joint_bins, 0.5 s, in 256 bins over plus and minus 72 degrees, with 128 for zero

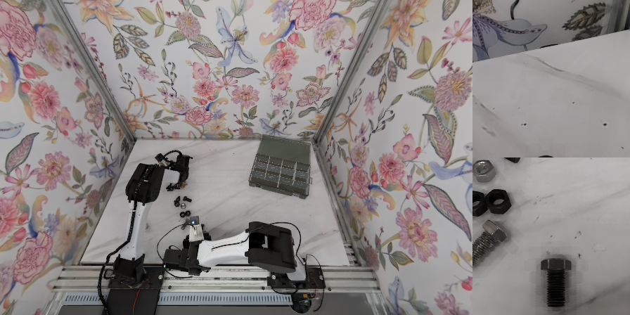R joints 87 113 72 -37 47 73, 144 77 74, 74 9 -67, 14 -99 2, 40. L joints -12 143 84 13 -75 -43, 515 360 31, 38 91 -18, 92 -39 -2, 15. Camera -135 -69 899, 64 0 -77, 0 -100 0

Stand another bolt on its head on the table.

121 132 124 147 126 116 108 128 125 127 126 128 129 96
